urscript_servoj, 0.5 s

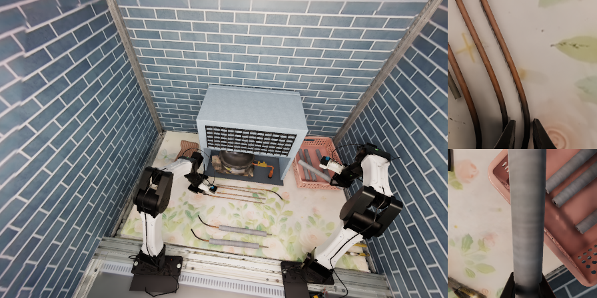R joints -30 112 103 -77 -11 -79, 348 -469 158, 14 15 -98, 75 -66 1, 20. L joints -16 118 77 -50 22 103, 339 148 25, -10 -35 -93, -88 47 -8, 18. Camera -92 29 906, 64 3 -77, 4 -100 0
servoj([-0.5261, 1.9554, 1.8009, -1.3486, -0.2000, -1.3735]) # right
rq_move(200) # right
servoj([-0.2722, 2.0509, 1.3508, -0.8655, 0.3762, 1.7979]) # left
rq_move(204) # left

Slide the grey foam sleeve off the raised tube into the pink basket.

servoj([-0.4556, 2.2419, 2.2307, -1.4290, -0.1447, -0.8544]) # right
rq_move(217) # right
servoj([-0.2605, 1.9915, 1.3431, -0.9493, 0.3701, 1.8087]) # left
rq_move(203) # left
